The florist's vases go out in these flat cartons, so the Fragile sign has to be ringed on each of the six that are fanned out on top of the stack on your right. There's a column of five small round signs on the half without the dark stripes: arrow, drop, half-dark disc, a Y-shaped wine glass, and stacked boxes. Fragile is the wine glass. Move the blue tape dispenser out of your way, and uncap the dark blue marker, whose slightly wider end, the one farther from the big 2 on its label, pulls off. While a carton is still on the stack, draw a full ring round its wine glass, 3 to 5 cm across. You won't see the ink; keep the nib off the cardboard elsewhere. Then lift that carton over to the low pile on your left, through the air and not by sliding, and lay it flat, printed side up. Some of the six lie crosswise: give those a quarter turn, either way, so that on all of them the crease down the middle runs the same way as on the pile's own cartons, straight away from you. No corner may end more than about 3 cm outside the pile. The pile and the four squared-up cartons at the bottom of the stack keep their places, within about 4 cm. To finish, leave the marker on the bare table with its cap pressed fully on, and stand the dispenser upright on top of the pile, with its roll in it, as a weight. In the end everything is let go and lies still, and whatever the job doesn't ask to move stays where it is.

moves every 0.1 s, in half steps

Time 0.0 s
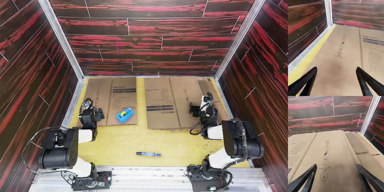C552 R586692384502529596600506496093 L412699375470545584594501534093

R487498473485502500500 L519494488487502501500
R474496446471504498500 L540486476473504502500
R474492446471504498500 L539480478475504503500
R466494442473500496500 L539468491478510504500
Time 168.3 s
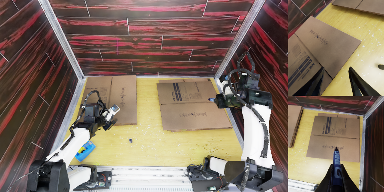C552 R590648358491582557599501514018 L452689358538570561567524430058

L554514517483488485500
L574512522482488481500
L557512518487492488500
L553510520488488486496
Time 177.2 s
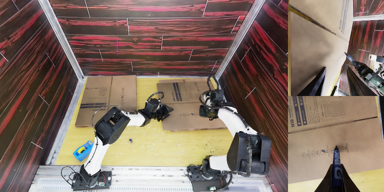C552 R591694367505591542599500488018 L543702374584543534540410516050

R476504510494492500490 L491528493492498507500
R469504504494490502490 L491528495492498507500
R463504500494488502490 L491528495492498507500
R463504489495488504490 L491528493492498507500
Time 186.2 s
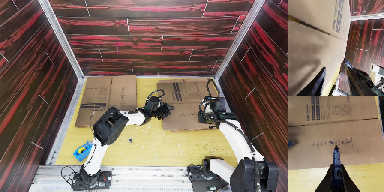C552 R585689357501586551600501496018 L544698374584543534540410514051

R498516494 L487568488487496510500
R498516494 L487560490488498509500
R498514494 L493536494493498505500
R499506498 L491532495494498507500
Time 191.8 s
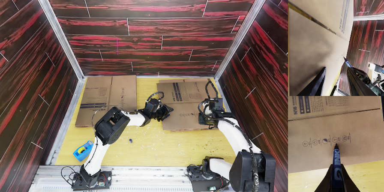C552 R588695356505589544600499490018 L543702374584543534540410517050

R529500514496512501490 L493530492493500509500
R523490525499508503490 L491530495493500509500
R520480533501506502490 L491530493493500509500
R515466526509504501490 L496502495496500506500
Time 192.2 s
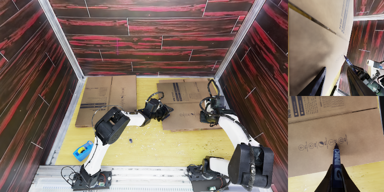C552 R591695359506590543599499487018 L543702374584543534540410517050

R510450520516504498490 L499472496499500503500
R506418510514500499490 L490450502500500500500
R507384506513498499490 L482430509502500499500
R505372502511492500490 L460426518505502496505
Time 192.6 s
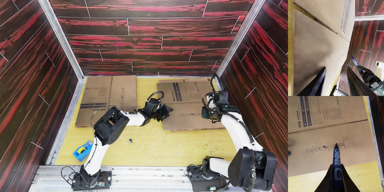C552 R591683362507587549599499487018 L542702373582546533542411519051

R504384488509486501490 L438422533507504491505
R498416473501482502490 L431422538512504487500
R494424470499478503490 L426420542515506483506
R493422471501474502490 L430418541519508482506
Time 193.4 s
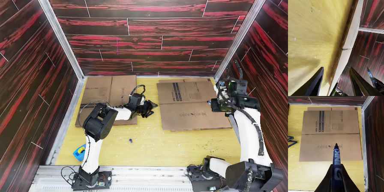C552 R591660359499584554600499503018 L518707383580550533542414529062

R494454485503484503490 L498374522535518473500
R495458487505486502490 L499372524535516475500
R494466490503488503490 L496374527535514475500
R494472491501488502490 L501374523535512475500
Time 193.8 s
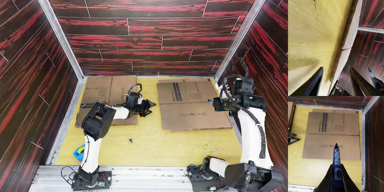C552 R591654357496583555600499509018 L514706384582549531541413528064

R497472493503490501490 L506374519536514477500
R498472494503492503490 L506374521536512477500
R498474494503492503490 L505372524538512476500
R498474494503492503490 L505372524538512476500
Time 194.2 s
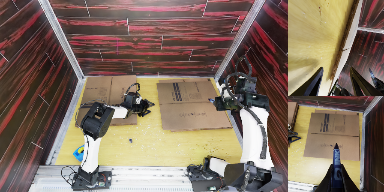C552 R591652357494583555599499512018 L512706385582548530540413529064

R497480497503494503490 L511372522538512476500
R497486497 L516372519539512478500
R497490499 L520372518539512478500
R500490500 L520372518539512478500
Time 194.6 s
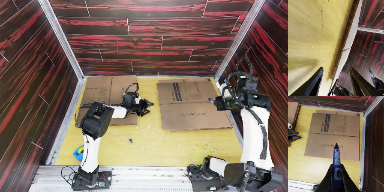C552 R591651356493583555599500513018 L511706385583548529540413528064

R500488500 L521372520539512478500
R500490500 L519376520537508479500
R498494501 L515390522534506482500
L511418522527502487500
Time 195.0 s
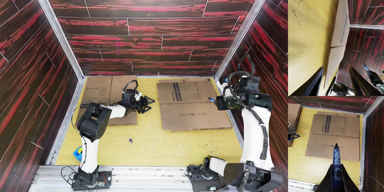C552 R591650357492582556599500514018 L513695386587538531535408517064

L507452517516502491500
L502482510507500497500
L500500504
L501504502
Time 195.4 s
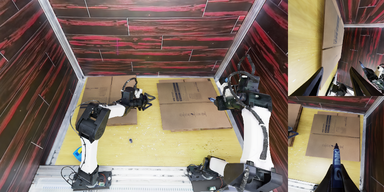C552 R591650356491582556599501514018 L514690387588534532532406511064

L501504502
L501504502
L500506500
L500506500
L500508500
L500508500
L500508500
L500506500
R493478494496498501490 L491492473500502496500
R486458486495494504490 L486478448501506493500
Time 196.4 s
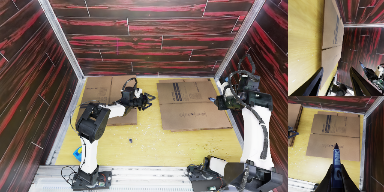C552 R591647357491582556599501515018 L513690386588534532532406511064

R479442480494492507490 L479464425504510488500
R477460475492492507490 L485454435505512485500
R463482472494486513490 L484450433507512484500
R450496472498478516490 L479458426503512486500
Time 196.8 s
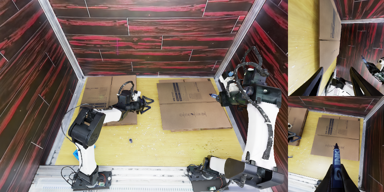C552 R588639355487582556598503518018 L510685377591529529528404508064

R438494475503472518490 L471466410499512486500
R449492480505478513490 L479470435499510487500
R443498471508476514490 L479468435499510487495
R433508467507472517490 L478470429499510487495
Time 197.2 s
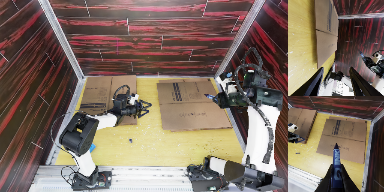C552 R582638352477579557596509527018 L507680366593525526524403506061

R422518460506468519490 L471472410497512488500
R439512472504474516490 L478476434498510490500
R440512474506474515490 L478472434498510490500
R438514473507472517490 L476476428496510489500
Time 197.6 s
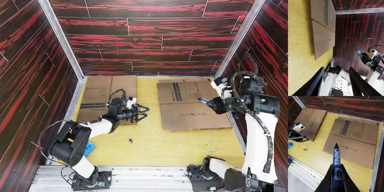C552 R574640347465576555591515538018 L503676356595521523520402505060

R426520465506468519490 L468480409494512490500
R443510475506476515490 L477482432496510491500
R443508475507476517490 L480482433496510491500
R438510475507474519490 L477484427492512490500
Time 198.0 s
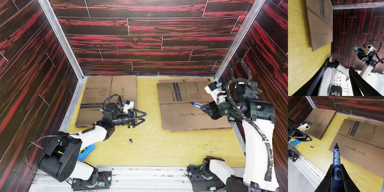C552 R565642343453572552585520549018 L500672346597517519517401504060

R429516468506470521490 L471484410490512491500
R421514465507468523490 L467474408496512489494
R421510465510470524490 L466476408498510490494
R425510468507472523490 L468484414496510491500
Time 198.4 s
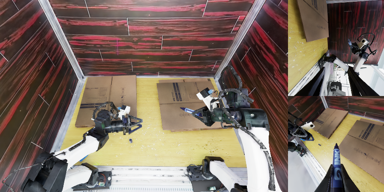C552 R555645337440566545574525562018 L495664333598510516510401498054

R428508471508474525490 L470490413493510492500
R427508473508474525490 L470492413489512494500
R426510471508474525490 L471494410487512494500
R446502483506482519490 L479506437484510498500
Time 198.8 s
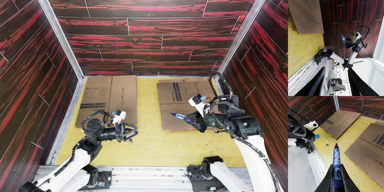C552 R544647331428558538562530573018 L490657320599502512503400492054

R448498484507482519490 L482512438482510499500
R441500481508480520490 L478514434480512499500
R429508468507472523490 L473512421480512497500
R449504480506482519490 L480508439484510498500
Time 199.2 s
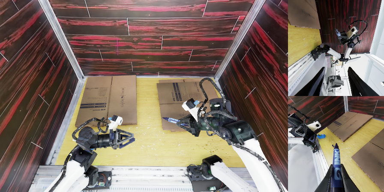C552 R535649327420551530550532580018 L486653310600498508499401490054

R444496479508480520490 L491522467479508502500
R433496473511476523490 L501538493474506506500
R431502467509474522490 L502538499477504507500
R438514464506474519490 L502532499483502505500
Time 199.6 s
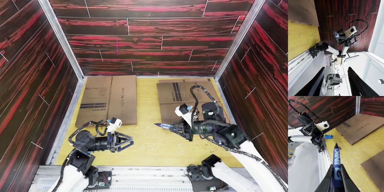C552 R526650321412544519536534587018 L486653307600498506498400494054

R445520466504476516490 L502530499484502504500
R448528461501474513490 L500524500488502503500
R457524463501478508490 L500514500494502502500
R459514473503482512490
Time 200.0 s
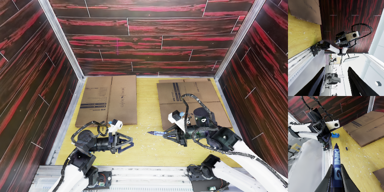C552 R519655314409540506522536591018 L486656307600500506500400500054

R461508479505486513490
R464508484505488513490
R469504487505490513490
R473502491504492511490
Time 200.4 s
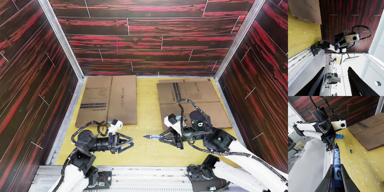C552 R514656311407536500514536592018 L486656307600500505500400500054

R477502492504494509490
R477502490504494509490
R478504489504492509490
R479506491503494507490
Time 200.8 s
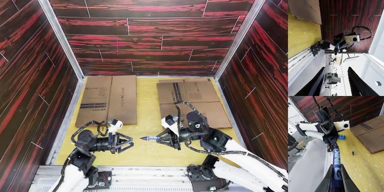C552 R511656310406533497509535593018 L486656307600500505500400500054

R484506493502496506490
R491504493542484507490
R494504496583472508490
R496506495576476506490
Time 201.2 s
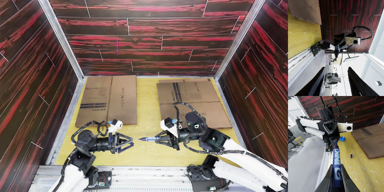C552 R510656310405532496502518598018 L486656307600500505500400499054

R496506495552482505490
R498508494527490504490
R498508494516494502490
R498510494509496501490
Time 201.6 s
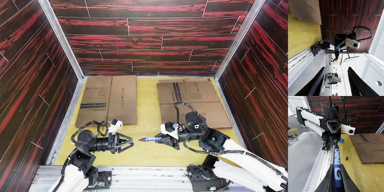C552 R510656310405531496497503600018 L486656307600500505500400499054

R498508494507498501490
R499506496
hold
hold
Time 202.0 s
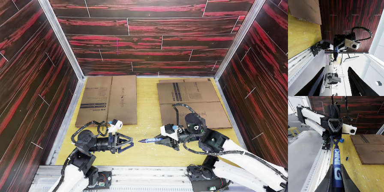C552 R510657309405531495495500600018 L486656307600500505500400499054

hold
hold
hold
hold
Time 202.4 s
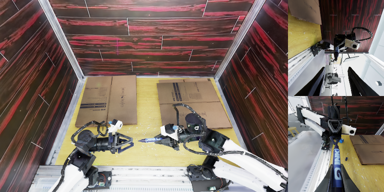C552 R510657309405531496496500600018 L486656307600500505500400499054

L522496511503494497500
L543494522505488496500
L554496517503492497500
L553496513503492497500
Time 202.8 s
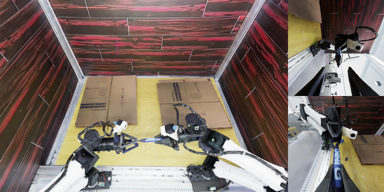C552 R510657309405531496496500600018 L492658308600501504501400501054

L545488515505492496500
L545482510509492494500
L546478512508494493500
L541470512510494492500
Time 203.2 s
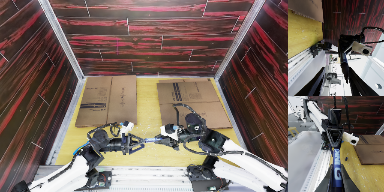C552 R510657310405531497497500600018 L499661308600503504503400503054

L531464513510494492500
R494498496 L532462509510494492500
R491496495499494503490 L532466509508496493500
R491496495499494503490 L529470508506496493500
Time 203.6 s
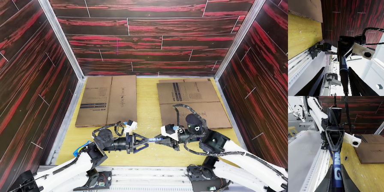C552 R510658310405532497497500600018 L503661308600504504504400503054

R497494497 L523476508506494493500
R501492497 L519470505508496493500
R501494497 L515470505508496493500
L509472505506496493500
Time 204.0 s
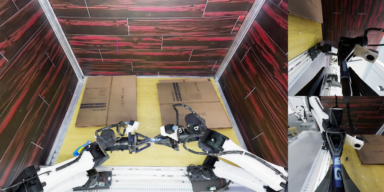C552 R510657309405531496495500600018 L506661309600504505504400503054

L508474503506498493500
L507474501506498493500
L507474501506500493479
L504478500504500494479
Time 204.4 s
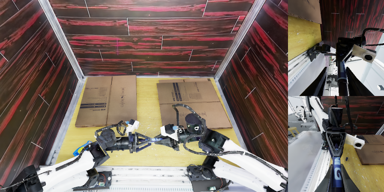C552 R510657309405531496496500600018 L506659309600502506502400501039

L503488501503500497473
L501498502500500500483
L500502500500500500474
L500508500497500503482
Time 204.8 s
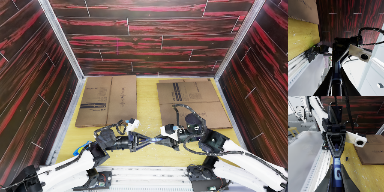C552 R510657309405531496496500600018 L506657309600499506499400499018

L500508500497500503483
L500508500497500503483
R499500503500500500514 L500508500497500503483
L500508500
R499500503500500500517 L500508500
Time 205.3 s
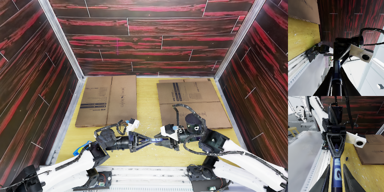C552 R510657309405531496496500600031 L506658309600501506501400500018

R501498502500500500506
R501498502498500512500
R501498502498498522500 L500496500
R502500499498498533500 L500496500
